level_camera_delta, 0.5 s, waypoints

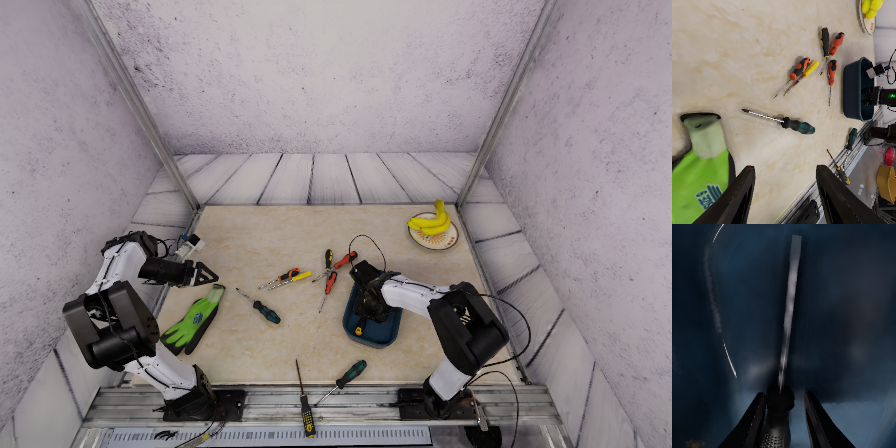R 96 873 380, -9 99 14, 94 13 -31, 32. L -380 732 427, 64 74 22, 77 -59 -25, 51. Camera 889, 0 75 66, 100 1 0

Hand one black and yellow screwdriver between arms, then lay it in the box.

R492461505500500503499 L500500500500500500501
